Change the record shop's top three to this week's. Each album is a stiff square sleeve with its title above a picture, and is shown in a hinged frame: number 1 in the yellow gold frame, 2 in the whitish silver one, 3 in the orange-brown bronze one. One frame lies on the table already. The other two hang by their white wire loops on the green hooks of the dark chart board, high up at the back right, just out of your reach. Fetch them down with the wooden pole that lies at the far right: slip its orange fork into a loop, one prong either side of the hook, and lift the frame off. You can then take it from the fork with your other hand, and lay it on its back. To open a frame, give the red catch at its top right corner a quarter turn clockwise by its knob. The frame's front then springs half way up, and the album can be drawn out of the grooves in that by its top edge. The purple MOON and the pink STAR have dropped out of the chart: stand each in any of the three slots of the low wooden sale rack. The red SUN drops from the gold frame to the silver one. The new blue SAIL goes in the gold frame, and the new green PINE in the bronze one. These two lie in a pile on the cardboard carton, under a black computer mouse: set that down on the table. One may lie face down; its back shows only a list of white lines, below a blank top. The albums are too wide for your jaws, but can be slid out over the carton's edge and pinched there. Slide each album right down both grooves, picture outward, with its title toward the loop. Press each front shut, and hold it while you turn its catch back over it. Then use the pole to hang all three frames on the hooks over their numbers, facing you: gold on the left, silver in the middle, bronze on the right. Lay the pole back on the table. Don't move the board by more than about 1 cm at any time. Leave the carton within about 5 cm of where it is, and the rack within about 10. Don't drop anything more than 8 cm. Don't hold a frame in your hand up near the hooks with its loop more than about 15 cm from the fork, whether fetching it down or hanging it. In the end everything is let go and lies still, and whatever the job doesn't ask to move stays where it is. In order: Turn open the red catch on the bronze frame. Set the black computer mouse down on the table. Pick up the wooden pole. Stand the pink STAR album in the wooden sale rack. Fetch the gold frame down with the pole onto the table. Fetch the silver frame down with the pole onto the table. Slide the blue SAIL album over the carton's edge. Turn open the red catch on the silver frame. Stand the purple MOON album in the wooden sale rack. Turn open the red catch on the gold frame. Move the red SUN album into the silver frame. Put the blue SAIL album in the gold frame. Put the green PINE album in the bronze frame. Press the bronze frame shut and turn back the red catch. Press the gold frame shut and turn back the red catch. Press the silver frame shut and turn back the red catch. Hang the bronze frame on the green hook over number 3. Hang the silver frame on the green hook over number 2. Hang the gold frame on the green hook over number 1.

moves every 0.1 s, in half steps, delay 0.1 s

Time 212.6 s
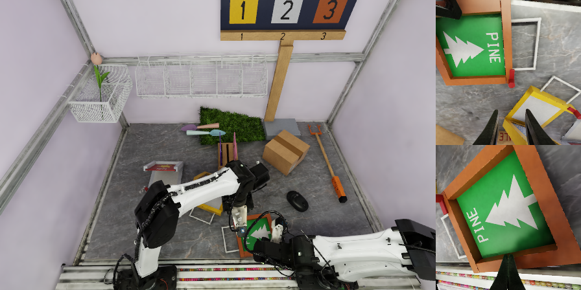C551 R540712305474590535589537472000 L517693330500600501400500493031

R505520489494502499500
R507520488492502497500
R507520488492500497500
R507520488492500497500
R507520488492500497500
R508520486492500497500
R508520486492500497500
R507520488492500497500
R508520486492500497500
R508520486492500497500
R508520486492500497500 L500524500
R508520486490500496500 L497550501
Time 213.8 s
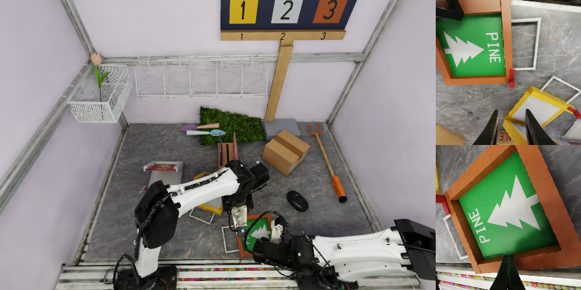C551 R539712305473589536588538472000 L517693330500600501400500493031

R508520486490500496500 L497566501
R508520486492500497500 L503562507503502499500
R508520486490500496500 L513544510
R508520486490500496500 L514538511
R508520486490500496500 L511540509
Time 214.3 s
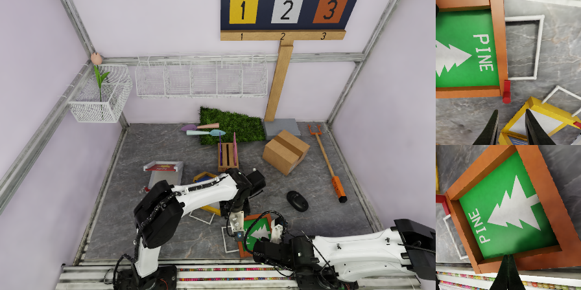C551 R539712305473589536588538472000 L515703329499600501400499493031

R508520486492500497500 L504542505
R508520486490500496500 L502540504
R508520486490500496500 L502538504
R508520486490500496500 L502540504
R508520486490500496500 L501542503
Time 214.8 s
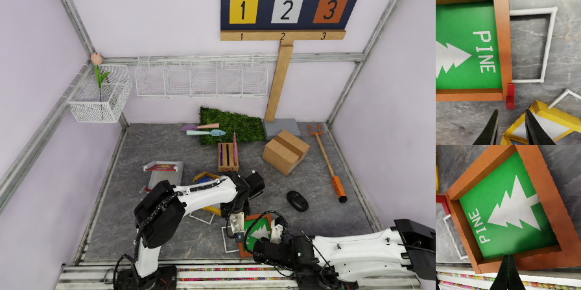C551 R539712305473589536588538472000 L516706330501600502400502493031

R508520486490500496500 L499542502
R508520486490500496500 L499538502
R508520486490500496500 L499532502
R508520486490500496500 L499526502
R507520485490500496500 L497524501
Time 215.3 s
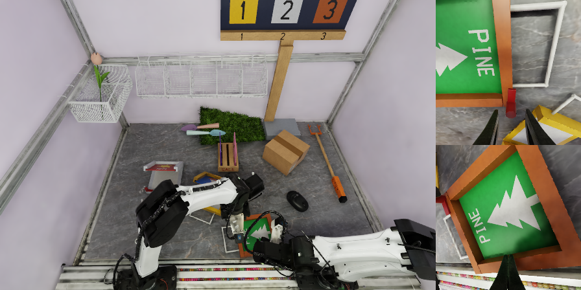C551 R539712305473589536588538472000 L516709330502600503400502493031

R507520485490500496500 L496524500499502506500
R507520485490500496500 L496520500
R508520486490500496500 L498512499
R508520486490500496500
R508520486490500496500
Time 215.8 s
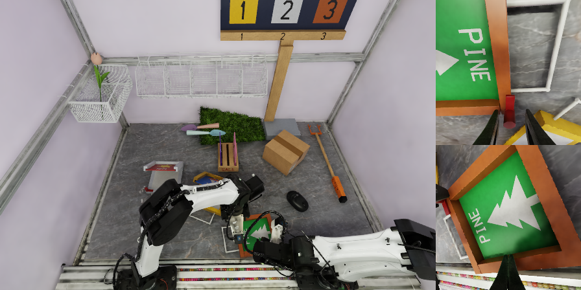C551 R539712305473589536588538472000 L516712330499600502400499494031

R508520486490500496500
R508520486490500496500
R508520486490500496500
R507520485490500496500
R508520486490500496500
R508520486490500496500 L500500500500500500468
R508520486490500496500 L500500500500500500468
R508520486490500496500 L500500500500500500487
R509520485490500496500 L498500499500500500488
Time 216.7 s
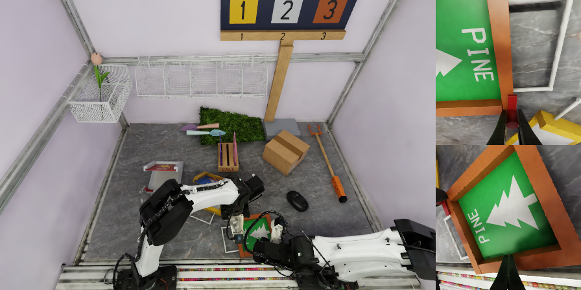C551 R539712305473589537588538472000 L516712330499600502400500494012

R508520486490500496500 L498500499500500500488
R508520486492500497500 L498500499498472499490
R510520487492500497500 L498500499498444499490
R510520487492500497500 L498500499498416499490
R510520487491500495500 L501500498497400498490
R510520487491500495500 L501500498498390496490
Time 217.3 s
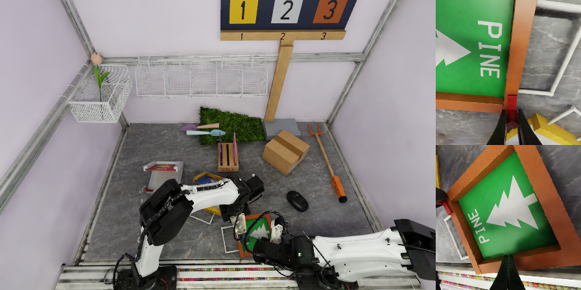C551 R539712305473589537588539472000 L516712330499600502404500470012

R510520487491500495500 L503498499498384496490
R508518486492500497500 L503498499498382496490
R510518487490500496500 L504500500499380494490
R510518487490500496500 L504498500499380494490
R510518487491500495500 L506498501499380494490
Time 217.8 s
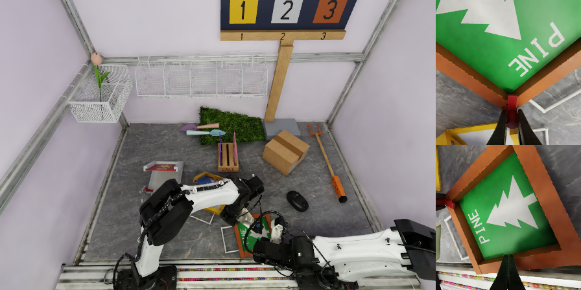C551 R539712305473589537588539472000 L516712330498600501443500418012

R509518485491500495500 L508498503499378494490
R511518486491500495500 L508498503500378493490
R510518487490500496500 L510498504501410494490
R511518486491500495500 L510500504501444494490
R511520486491500495500 L509498505500470496490
